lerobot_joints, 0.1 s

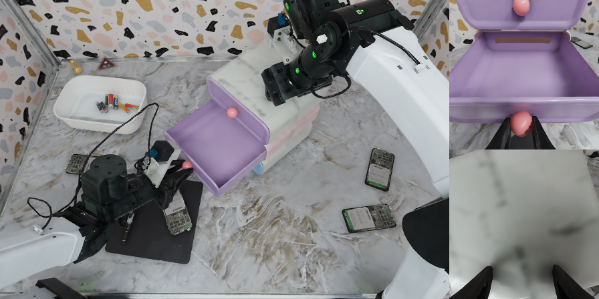R joints 25 111 116 -70 0 -1, 411 -109 242, 39 19 -90, 44 -90 0, 64. L joints -26 76 18 34 20 8, 289 101 117, 63 -68 -37, -73 -68 0, 22. Camera 7 -5 697, 50 3 -87, 3 -100 -2
{"right_j1.pos": 25.2, "right_j2.pos": 110.8, "right_j3.pos": 116.2, "right_j4.pos": -69.9, "right_j5.pos": -0.5, "right_j6.pos": -0.5, "right_grip.pos": 71, "left_j1.pos": -26.0, "left_j2.pos": 75.9, "left_j3.pos": 18.2, "left_j4.pos": 33.8, "left_j5.pos": 19.8, "left_j6.pos": 8.2, "left_grip.pos": 25}

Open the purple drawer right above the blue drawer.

{"right_j1.pos": 24.8, "right_j2.pos": 111.7, "right_j3.pos": 116.8, "right_j4.pos": -71.5, "right_j5.pos": -0.6, "right_j6.pos": -0.5, "right_grip.pos": 72, "left_j1.pos": -25.9, "left_j2.pos": 75.9, "left_j3.pos": 18.1, "left_j4.pos": 33.9, "left_j5.pos": 20.2, "left_j6.pos": 8.7, "left_grip.pos": 9}
